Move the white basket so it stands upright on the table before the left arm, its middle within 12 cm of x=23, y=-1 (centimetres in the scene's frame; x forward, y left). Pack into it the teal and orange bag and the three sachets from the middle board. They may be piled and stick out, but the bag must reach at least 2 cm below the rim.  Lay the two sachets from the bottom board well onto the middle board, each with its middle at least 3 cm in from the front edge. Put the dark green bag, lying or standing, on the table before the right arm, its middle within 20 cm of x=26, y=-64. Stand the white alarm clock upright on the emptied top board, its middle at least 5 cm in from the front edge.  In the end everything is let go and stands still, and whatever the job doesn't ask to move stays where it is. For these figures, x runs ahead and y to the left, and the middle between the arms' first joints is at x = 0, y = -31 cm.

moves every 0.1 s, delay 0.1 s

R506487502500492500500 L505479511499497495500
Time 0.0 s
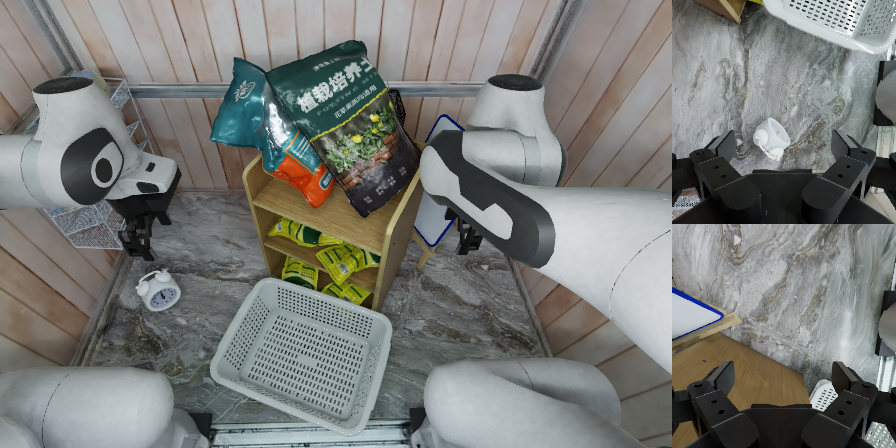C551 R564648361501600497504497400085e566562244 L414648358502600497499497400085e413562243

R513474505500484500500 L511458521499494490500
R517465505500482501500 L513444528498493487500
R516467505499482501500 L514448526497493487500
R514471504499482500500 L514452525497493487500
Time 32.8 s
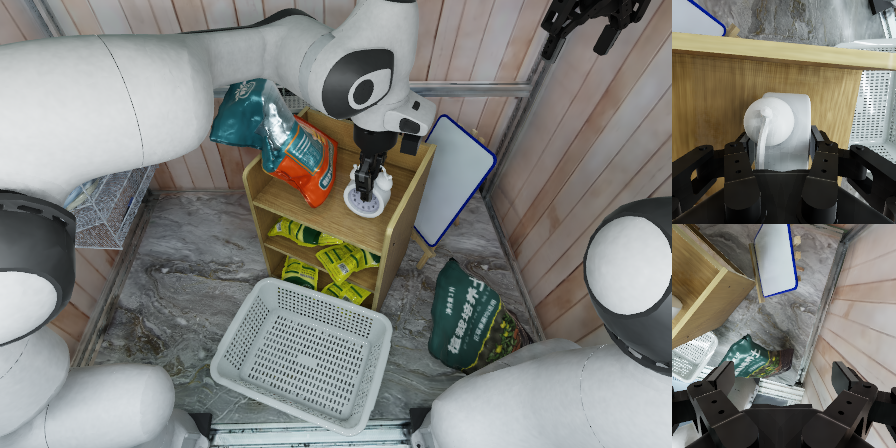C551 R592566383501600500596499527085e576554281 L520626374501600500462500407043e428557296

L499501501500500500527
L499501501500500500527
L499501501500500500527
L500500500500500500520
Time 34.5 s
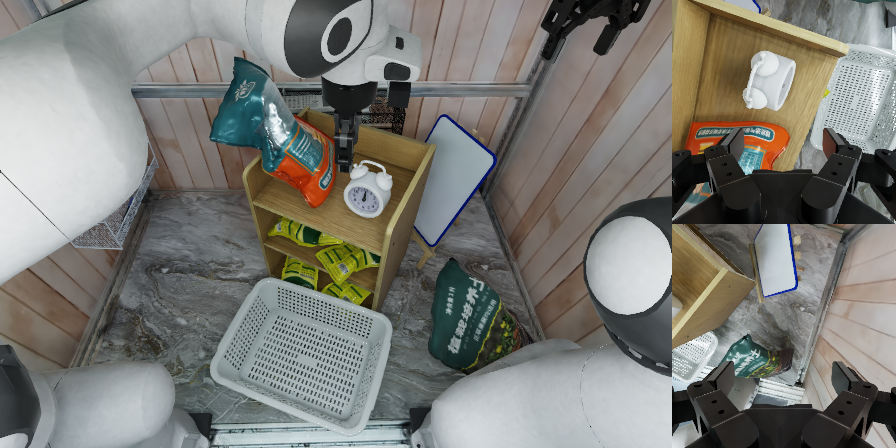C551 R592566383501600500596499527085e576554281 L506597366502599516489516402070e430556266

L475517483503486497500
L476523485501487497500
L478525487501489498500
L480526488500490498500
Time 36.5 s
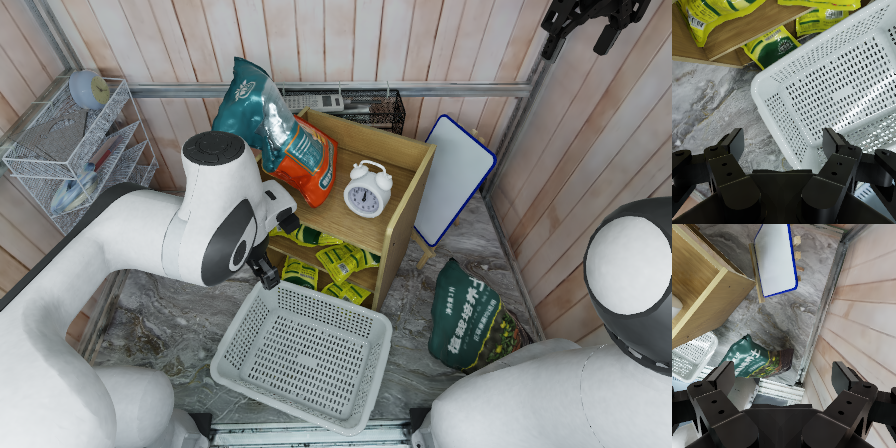C551 R592566383501600500596499527085e576554281 L464652342496599511566511426070e428579221

L484529494497488500495
L484530497495487500492
L485532499494487500500
L493519501496492500500
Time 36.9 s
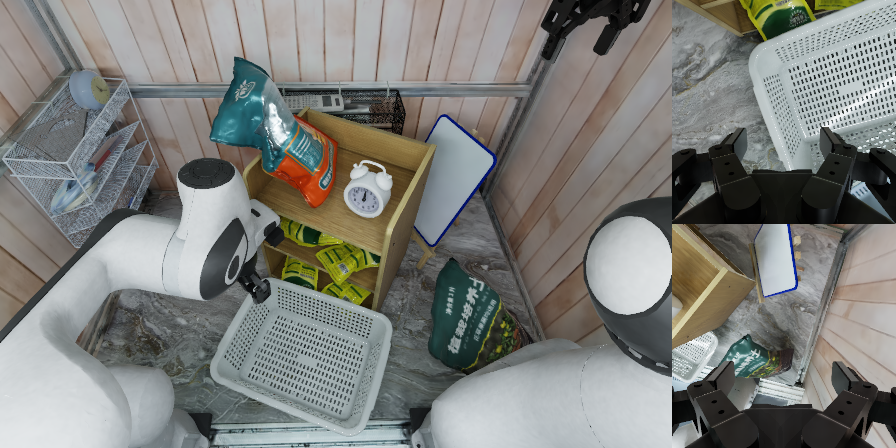C551 R592566383501600500596499527085e576554281 L457664339495600504579507439063e430579222

L496516503496492500495
L496516502495490500495
L492522503493490501500
L496512505497495500500
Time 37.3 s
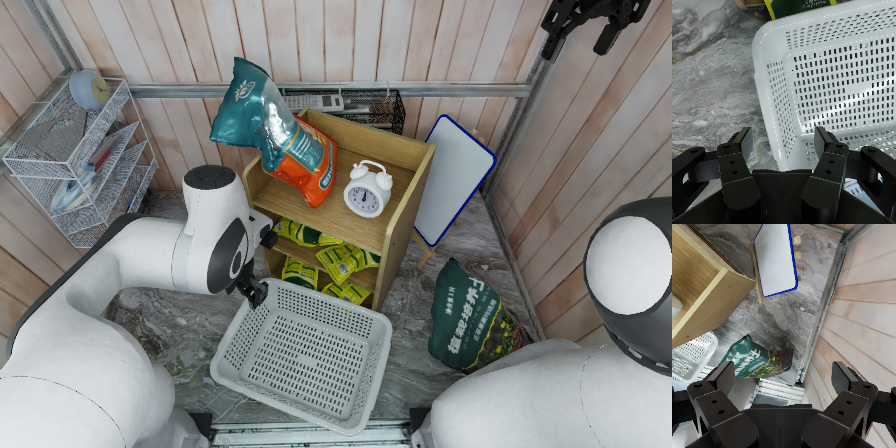C551 R592566383501600500596499527085e576554281 L453672339494600495587503450055e435574229

L499507503498496500495
L499508500498495500495
L497511501496495500500
L498509503497496500500
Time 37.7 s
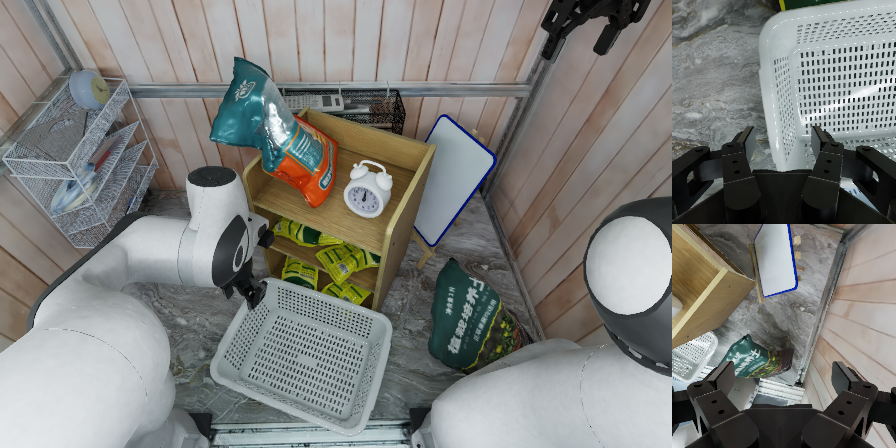C551 R592566383501600500596499527085e576554281 L452676340494599490590501456050e438570235

L499506503498497500500e508497509
L498506501499497501500e507499506
L498507501499496500500
L498507501498496500500
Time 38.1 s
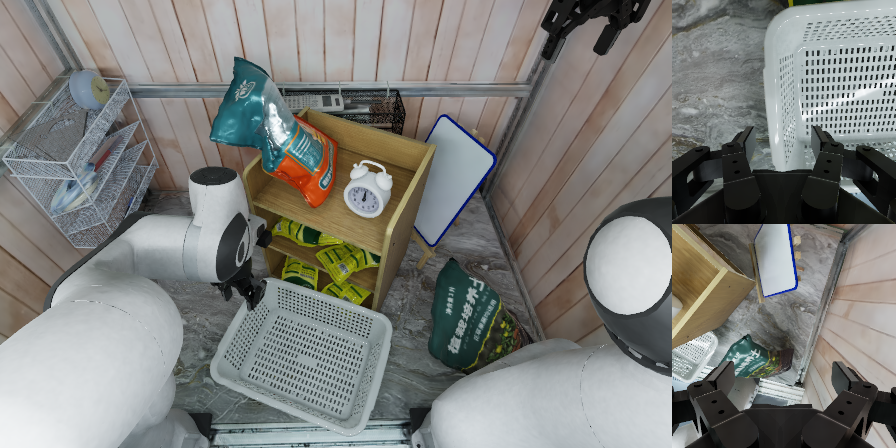C551 R592566383501600500596499527085e576554281 L451679341494599487592501461050e440569240

L499505502
L500501502
L501499501
hold
